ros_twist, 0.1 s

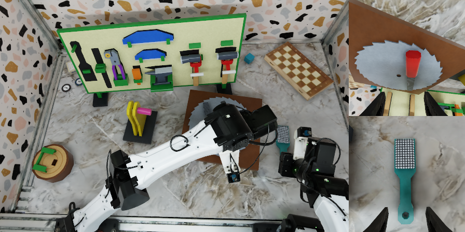R 223 -335 61, 53 -6 -85, -12 -99 0, 54. L 253 -109 167, 35 0 -94, -19 98 -7, 52. Camera -13 -21 860, 44 7 -90, 3 -100 -6

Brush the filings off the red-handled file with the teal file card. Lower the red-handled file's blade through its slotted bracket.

right_twist: {linear: {x: 0.000, y: 0.000, z: 0.000}, angular: {x: -0.01, y: -0.03, z: 0.00}}
right_gripper: {position: 0.053}
left_twist: {linear: {x: 0.003, y: -0.005, z: 0.003}, angular: {x: 0.00, y: -0.01, z: 0.02}}
left_gripper: {position: 0.053}
